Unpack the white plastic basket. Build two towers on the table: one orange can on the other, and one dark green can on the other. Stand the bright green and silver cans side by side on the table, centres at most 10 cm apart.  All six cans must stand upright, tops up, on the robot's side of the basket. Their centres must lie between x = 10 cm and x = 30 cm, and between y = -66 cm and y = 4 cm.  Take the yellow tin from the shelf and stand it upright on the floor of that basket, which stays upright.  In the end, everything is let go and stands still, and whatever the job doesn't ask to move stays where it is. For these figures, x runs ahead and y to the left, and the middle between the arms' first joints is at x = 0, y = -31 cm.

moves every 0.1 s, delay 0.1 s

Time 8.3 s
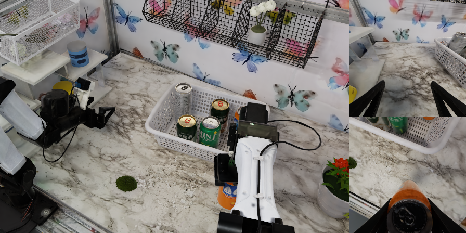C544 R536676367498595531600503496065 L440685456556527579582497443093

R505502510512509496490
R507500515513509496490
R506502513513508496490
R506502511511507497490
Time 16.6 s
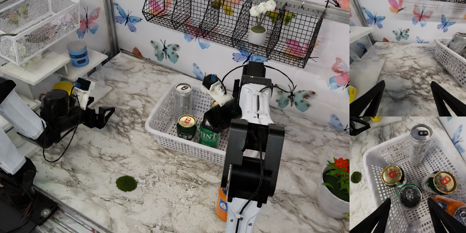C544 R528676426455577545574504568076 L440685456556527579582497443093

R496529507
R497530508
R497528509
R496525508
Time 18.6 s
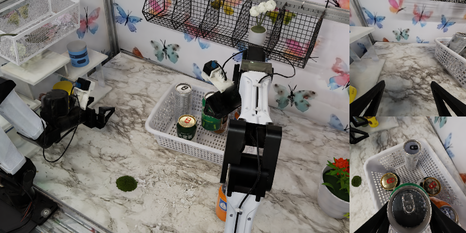C544 R528661431458578547576501565065 L440685456556527579582497443093

R471456472499506502490
R468466468501507501490
R467463467505508500490
R465465470508508501490
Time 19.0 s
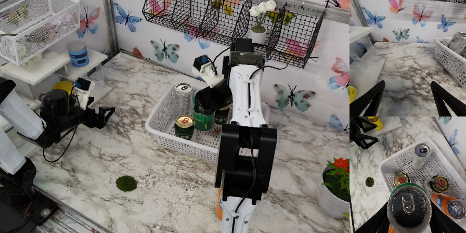C544 R519659421461582542579507561065 L440685456556527579582497443093

R465468476510508501490
R469469482512509500490
R473467486514511500490
R474465487515511500490
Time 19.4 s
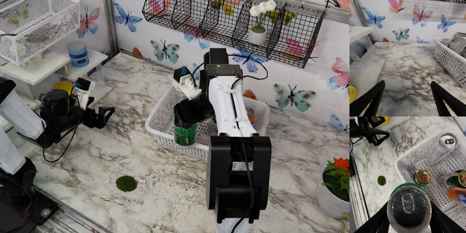C544 R507661411462584540581509558065 L440685456556527579582497443093

R473467486515511501490
R473473487514511501490
R475479488514512501490
R480487493514513501490
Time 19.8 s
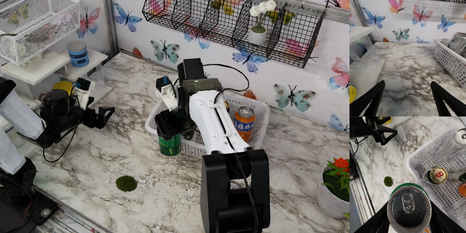C544 R494664401467585542585507553065 L440685456556527579582497443093

R484491497515514502490
R491497504516514503490
R494499510517513503490
R499500516518512503490
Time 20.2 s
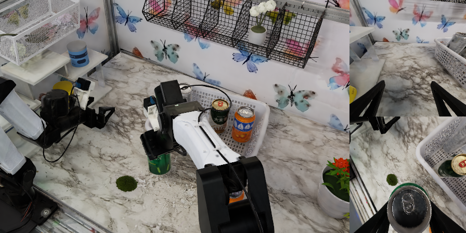C544 R489675394473587542589505545065 L440685456556527579582497443093

R500499520518511504490
R501485523519509504490
R500483524519508504490
R499483525519507504490
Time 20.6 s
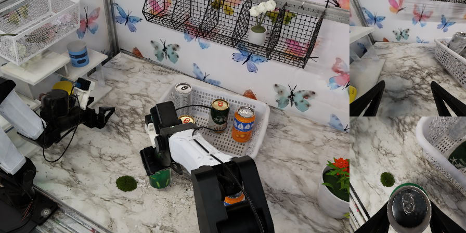C544 R489685393477586545592504540065 L440685456556527579582497443093

R499486522517506504490
R500487520515505503490
R500486521514505503490
R499482522514504503490
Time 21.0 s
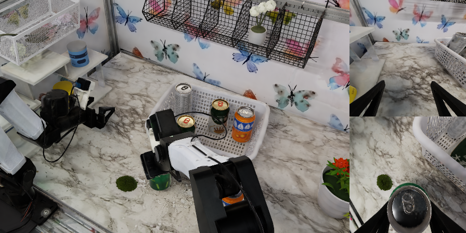C544 R489689394478584549593503537065 L440685456556527579582497443093

R499485520513504503490
R500488517511504502490
R501490515510504501490
R501493513509503501490
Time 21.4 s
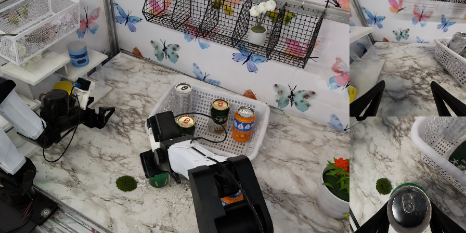C544 R488689396477582553594503535065 L440685456556527579582497443093

R502496512508503501490
R503498511507504500490
R504498509506504500490
R504498507505503499490
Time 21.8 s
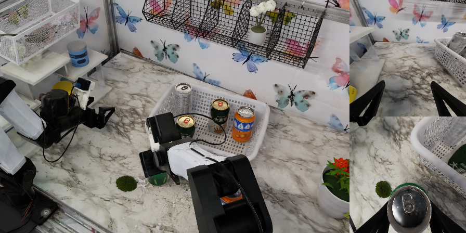C544 R488689398477580556594503535065 L440685456556527579582497443093

R505498506504503499490
R505498505503503499490
R505498504503503499490
R505498504503503499490
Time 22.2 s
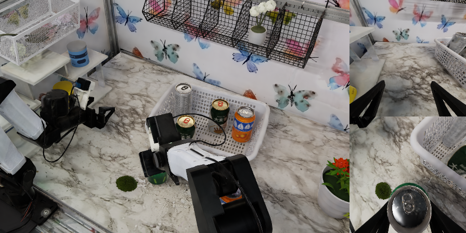C544 R488689398477579557594503534065 L440685456556527579582497443093

R505498504503503499490
R504498503502502499490
R504498502
R503498501
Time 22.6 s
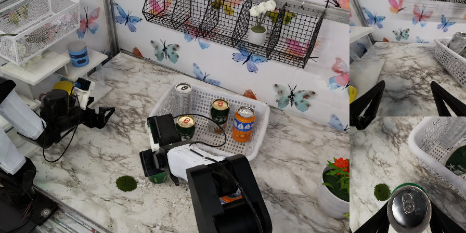C544 R488689399478578559594502533065 L440685456556527579582497443093

R503498501
R502498501
R502498501
R502498501
R502498500
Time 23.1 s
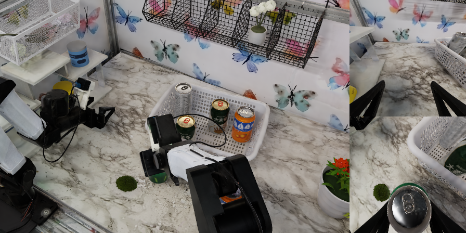C544 R488689399478578559595502532065 L440685456556527579582497443093

R501498500
R500498500
R500498500
R500498500
R501498500
hold
R500498500
R499498500
R500498500500500500523
R500498500500500500523
R500498500500500500517
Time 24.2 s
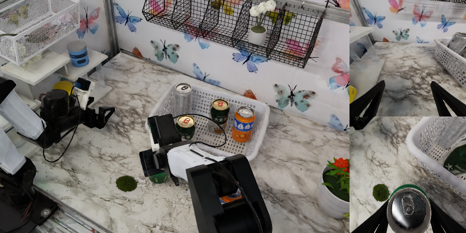C544 R489689399480578559595500531087 L440685456556527579582497443093

R497498499
R497498499
R497498500
R498489500500501502500
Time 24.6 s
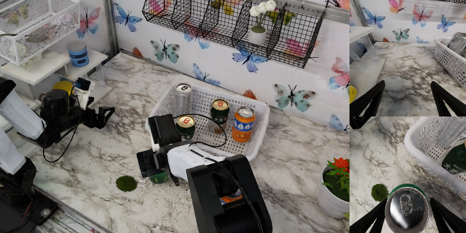C544 R489689399480578559595500531087 L440685456556527579582497443093

R498480500500504502500
R499463502500509501500
R499449504500514501500
R504450509498519500500
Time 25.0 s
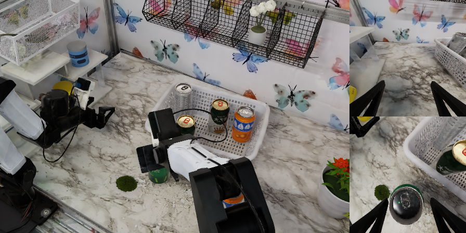C544 R489679401483577561597501526087 L440685456556527579582497443093

R511459511496523500500
R522481515493525499500
R527503519490526498500
R530523524488525498500
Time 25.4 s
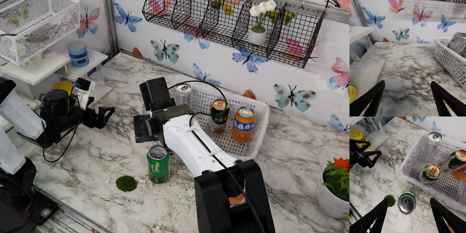C544 R491663407493575566600503506087 L440685456556527579582497443093

R532528526489525498500
R533525528492524498500
R529519529495522499500
R521515521496516499500
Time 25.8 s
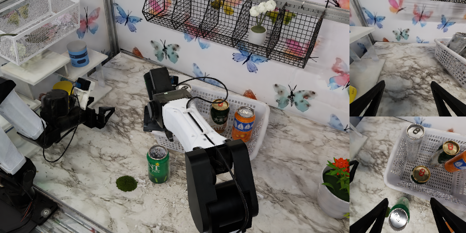C544 R499668415507580560599502486087 L440685456556527579582497443093

R518515518496515499500
R516516515496513499500
R513515514496511499500
R513516511496510498500
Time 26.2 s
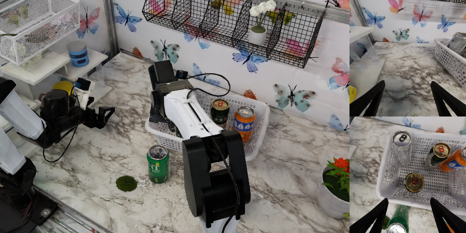C544 R503668421513581558596503474087 L440685456556527579582497443093

R512516510496509498500
R509515508497507498500
R510515508497507499500
R510515507497507499500
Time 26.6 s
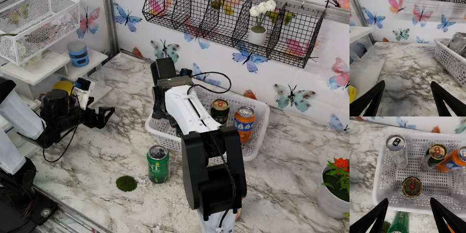C544 R506669424517581556594503467087 L440685456556527579582497443093

R510514509497507498500
R509515509497507498500
R509516509496507498500
R509517508496506498500
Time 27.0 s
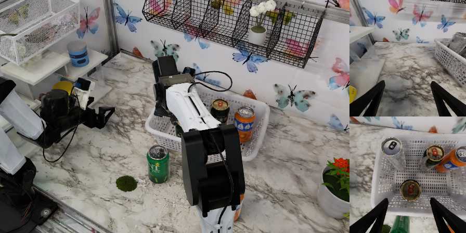C544 R507669426519581555593503464087 L440685456556527579582497443093

R509516506496505498500
R507515503497504498500
R505514502497503498500
R504514502497503498500
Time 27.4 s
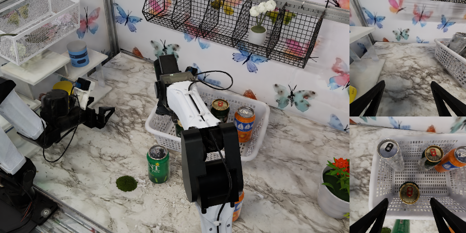C544 R509670427520582554592503461087 L440685456556527579582497443093

R504514502497503498500
R504514502497503498500
R503512502498502498500
R503508501
